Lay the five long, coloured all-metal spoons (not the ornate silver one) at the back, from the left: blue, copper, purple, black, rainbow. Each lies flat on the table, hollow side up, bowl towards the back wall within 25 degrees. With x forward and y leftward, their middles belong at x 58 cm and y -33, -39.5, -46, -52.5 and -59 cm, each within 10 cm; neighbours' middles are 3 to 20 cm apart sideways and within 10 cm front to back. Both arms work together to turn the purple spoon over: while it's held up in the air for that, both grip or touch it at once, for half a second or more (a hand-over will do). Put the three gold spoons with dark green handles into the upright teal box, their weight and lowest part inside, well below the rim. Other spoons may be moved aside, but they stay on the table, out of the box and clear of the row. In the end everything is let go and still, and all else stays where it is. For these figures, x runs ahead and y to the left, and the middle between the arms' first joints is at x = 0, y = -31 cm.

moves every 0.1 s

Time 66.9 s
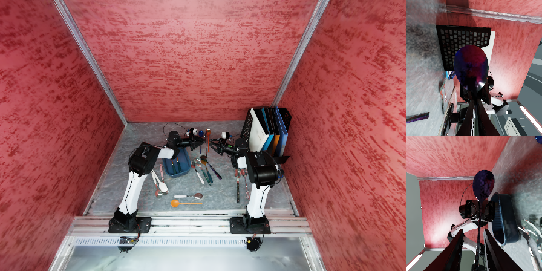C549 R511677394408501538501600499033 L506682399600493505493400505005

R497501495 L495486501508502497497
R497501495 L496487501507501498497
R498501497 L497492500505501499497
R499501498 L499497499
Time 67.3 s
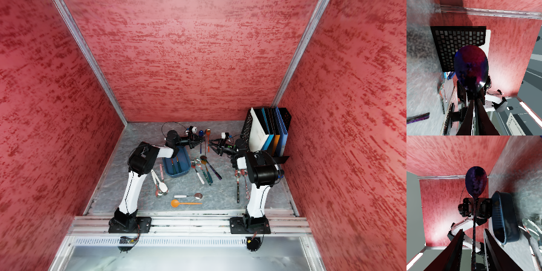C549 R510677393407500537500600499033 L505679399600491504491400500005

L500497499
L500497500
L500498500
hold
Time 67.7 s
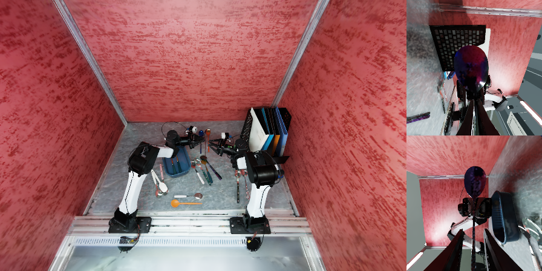C549 R510677392407500537500600499033 L505678399600491503491400499005

hold
hold
hold
hold
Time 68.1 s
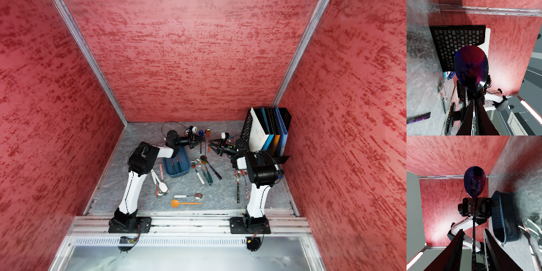C549 R510677392407500537500600499033 L505678399600491503491400498005

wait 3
R493500497500499500500
R486500493499497500500
R483500491500496500500
R484500491500495500500
R489499494500497500500
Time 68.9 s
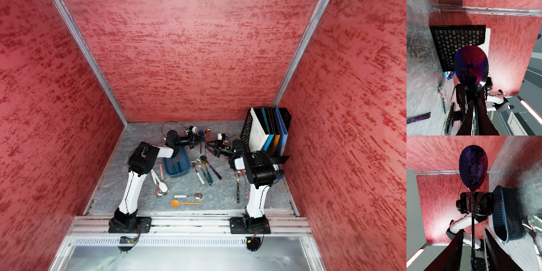C549 R505678389405500532500600499033 L505679399600491503491400498005

R492499496
R496499498500499500467
R498499499500499500467 L500498500
R500499501500500500487 L500498500
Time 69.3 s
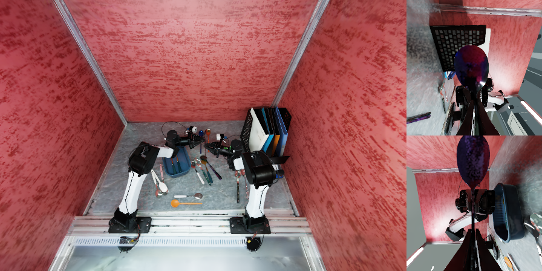C549 R503678388405500530500600499006 L505679399600491503491400498005

R500499501500500500495
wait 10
L500498500500499499523
L500498500500499499523
L500499500500500499516
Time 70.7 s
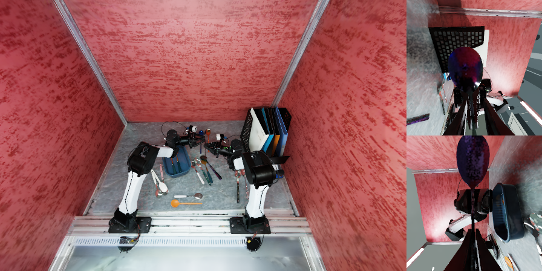C549 R503678389405501530500600498006 L504677400599490504491400497026

R500498500 L500503499
R508498498501500499496 L492506498
R516499497 L483507497499501501500
R522501498501501495496 L475510495499500504500
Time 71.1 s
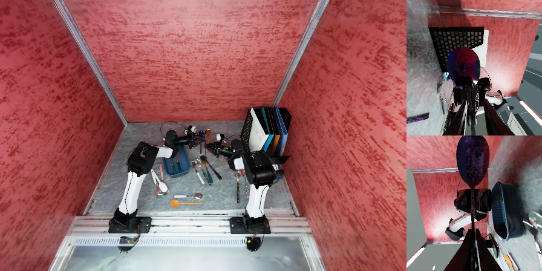C549 R504678388404501529500600497006 L503677399599490504490401498026

R526503499502501491496 L470510493499499507500
R520504500503500487496 L477507489500498512500
R512503502504499485496 L486508485500497516500
R507505506504498483496 L493513483498497520500
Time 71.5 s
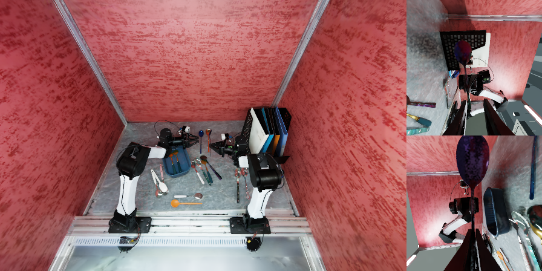C549 R511681391406512532512599496006 L494676397600500509500400498026

R507508508503499482496 L494522483496495522500
R508512509502499479496 L494532482493494526500
R509514510502500476496 L493539480491492529500
R512517514502501471496 L492541475490491534500
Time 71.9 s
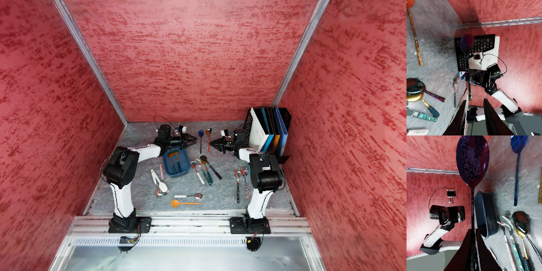C549 R512683396409527531528596498006 L492675395597517518518402499026

R514521516502501467496 L490542470489490537500
R517531520500501461496 L487543466489489541500
R519542522497502455496 L483544465488488545500
R520551521495502451496 L480543464488487547500
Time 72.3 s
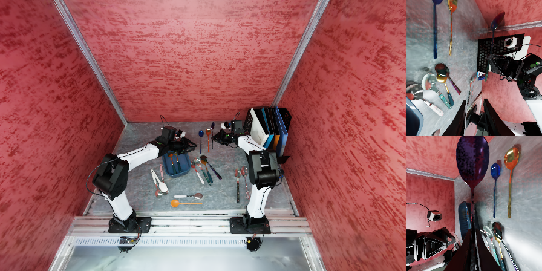C549 R516686408426557536562579502006 L490682385580554527553416511026

R522552519494502449496 L477539466489486548500
R526549520495502448496 L474534468490486546500
R529545522496502447496 L472531470490486543500
R530548521496502450496 L474526476492489534500
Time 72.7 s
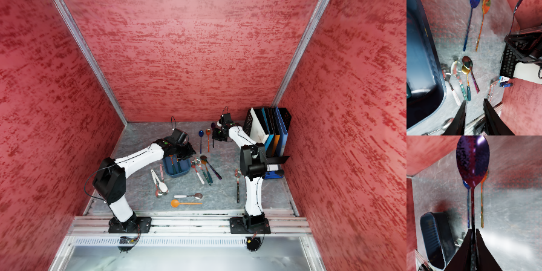C549 R519697418460584537591542501006 L487687376550581531579443522026

R530552519496502452496 L476523482492491526500
R528554510496502462496 L481521488493493518500
R525552504496502470496 L487518492494496512500
R521540500497502480496 L493516494494498508500
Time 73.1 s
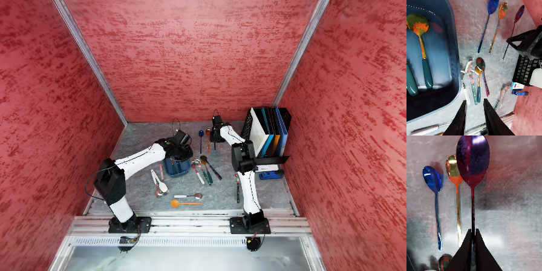C549 R523713422491594534600510500006 L482689374536588533585455528026

R516529502499502487496 L497514493494499506500
R510519502501501492496 L499514494495500505500
R506515502501500495496 L499514494495500504500
R504514500500500496496 L500513494495500504500
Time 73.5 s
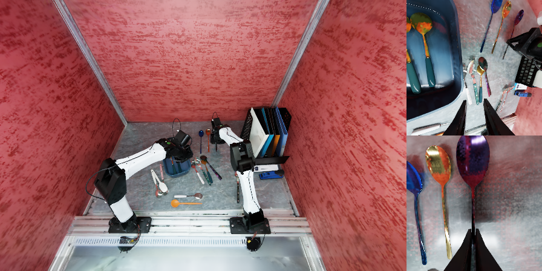C549 R526718423497594534600503499006 L482690373533589531586458529026

R503515498499500497496 L499511496496500503500
R503515497499500497518 L500506498
R503514496499500497518
R503513495498500497513
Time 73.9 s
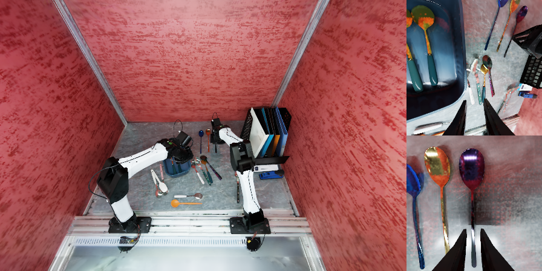C549 R526718424498593535600503499022 L481692372531591529587461531026

R503511495498500497500
R503500494498499497500
R503489494497499497500
R502478486496497498500
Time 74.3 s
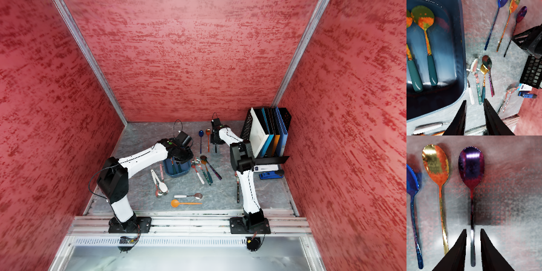C549 R526718424498594534600502499022 L482692372531591529587461531026

R502466479495495500500
R502465458492489502495
R502461440491483505495
R502466419488477508492
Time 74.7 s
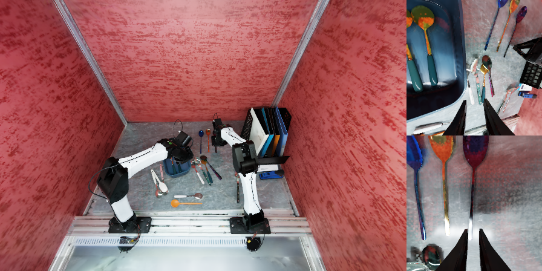C549 R527713411495597525600503509016 L482692372531591529587461531026

R501473410486473510495
R499483405484470512494
R500490403482469512500
R501494404482469513500
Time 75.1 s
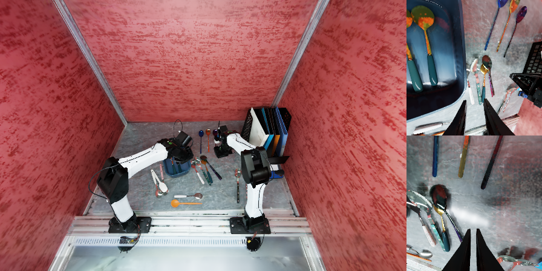C549 R528709383482598506593515534008 L482692372531591529587461531026

R500496405483470513500
R499501421486475512492
R498505437489480510492
R498507460492486508500
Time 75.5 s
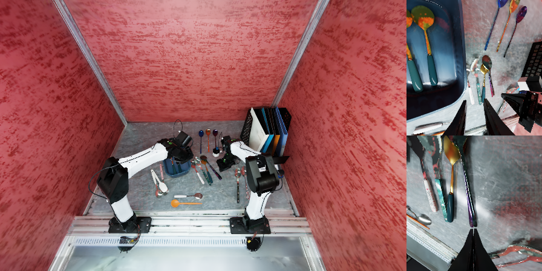C549 R529711363475596489582527551000 L482692372531591529587461531026

R497507473495491506500
R497503485498495505500
R497503489498497504500
R498499492498499504500
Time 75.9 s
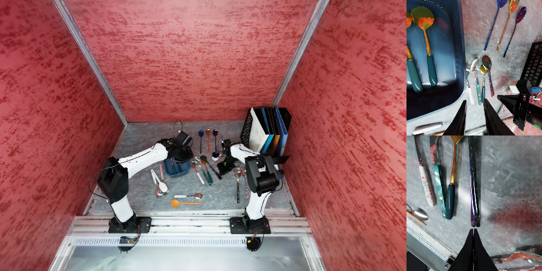C549 R529715358474595485577530556000 L482692372531591529587461530026

R498498492498500504500
R499497490497500503500
R499497489497500503500
R499497489497500503500
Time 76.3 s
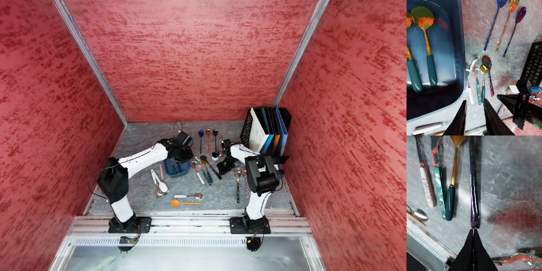C549 R529715358473595485577531556000 L482692373531591529587461530026

R499496490496500503500
R499496491497500502500
R499495494
R500495496
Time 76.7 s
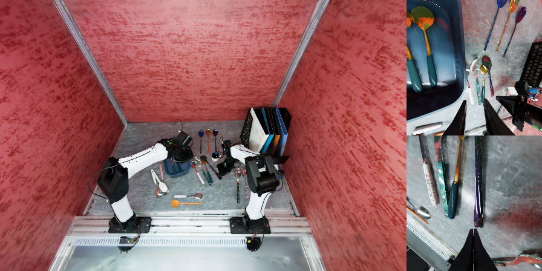C549 R528715356471594483576533555000 L482692373531591529587461530026

R500496497
R501498498
hold
hold
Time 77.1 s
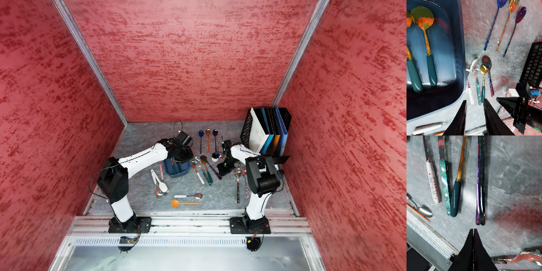C549 R528714356471594482576534555000 L482692373531591529587461530026

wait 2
R499507502500499500500
R497513503
R497517504
R497522504499498499500
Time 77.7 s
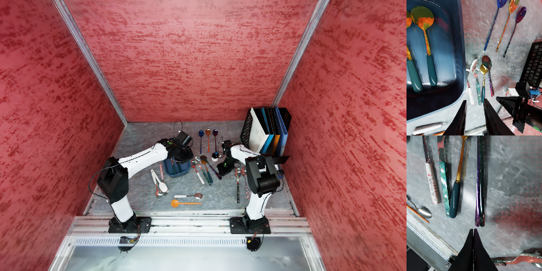C549 R528715356471594483576534556000 L482692373531591529587461530026

R498523503
R498521502
R499518502
R499515501
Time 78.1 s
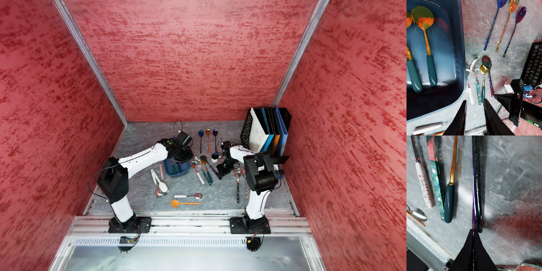C549 R528718357471594483576534556000 L482692373531591529587461530026

R499514501
R499512500
R499512500
R499511499
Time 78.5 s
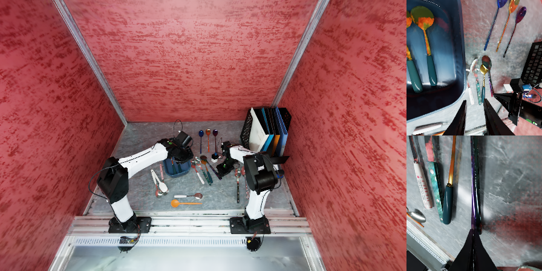C549 R528719357471594483576534556000 L482692373531591529587461530026

R499511499
R499509499
R499505499
R500503500
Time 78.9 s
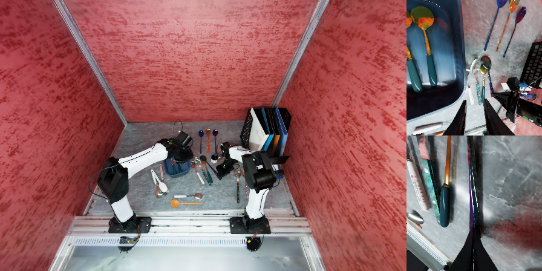C549 R527721357471594482575534556000 L482692373531591529587461530026

R500503500
R501503500
R501503500
R501502500
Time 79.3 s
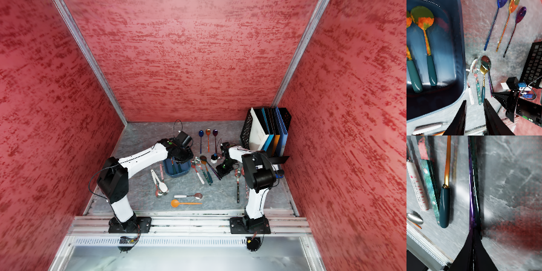C549 R527721357471594482575534556000 L482692373531591529587461530026

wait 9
R501502499
R501502499
R501502499
R501502499
R501502499
R501502498
R501502498
R501502498
R501502498
R501502498
R501502498
R501502498
R501502498
R501502498
R501502498
R501502498
R501501498
R505501501
R509501505
R514501509
R517501512
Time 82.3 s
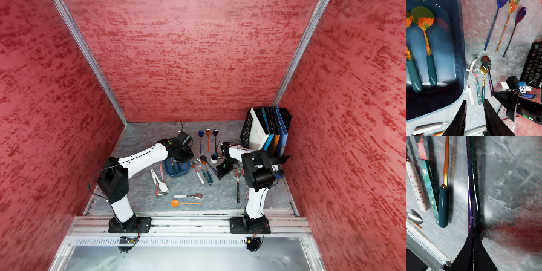C549 R528722358470593480575536556000 L482692373531591529587461530026

R518501512
R517499512
R516489511 L506501501499497500496
R514478510503500497500 L513502503498494500500
